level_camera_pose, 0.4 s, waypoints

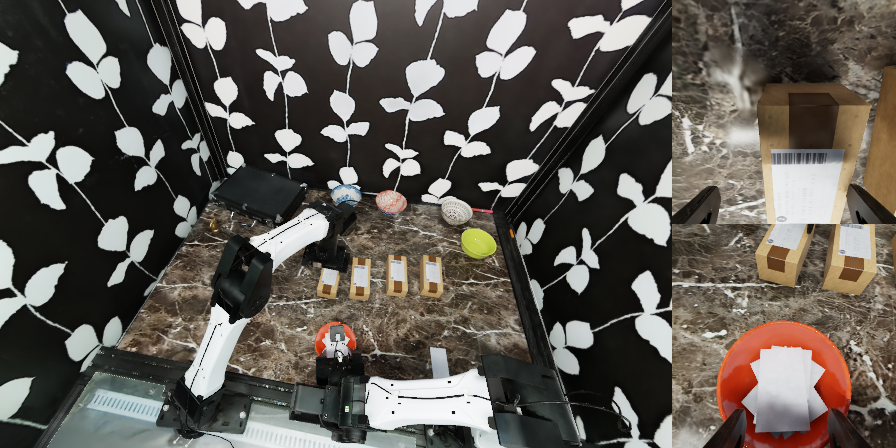R 26 720 192, -6 67 74, 99 -3 11, 51. L -8 738 436, 0 100 0, 98 0 -20, 86. Camera 797, 2 77 64, 100 -3 0
R506680298494567574599497511051 L498684359500600500598500480086

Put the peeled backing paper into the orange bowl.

R506675298493566574599499511051 L498683359501600502598499480086
